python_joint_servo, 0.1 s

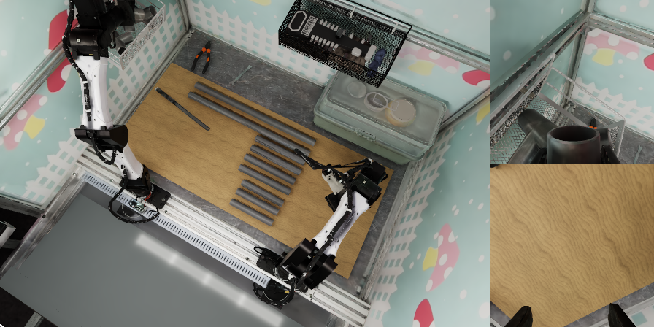R joints -12 87 80 -77 -5 -70, 275 -347 162, 11 7 -99, 85 -52 6, 59. L joints 26 100 135 -58 7 -6, 416 497 464, 86 32 -40, 41 -90 16, 33. Camera -76 -184 1206, 28 16 -95, 49 -87 0
right.servo_j([-0.206, 1.517, 1.388, -1.345, -0.091, -1.221])
right.gripper.move(0.059)
left.servo_j([0.452, 1.750, 2.352, -1.004, 0.130, -0.113])
left.gripper.move(0.033)

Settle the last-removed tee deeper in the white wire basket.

right.gripper.move(0.060)
left.servo_j([0.438, 1.750, 2.361, -1.028, 0.101, -0.104])
left.gripper.move(0.000)
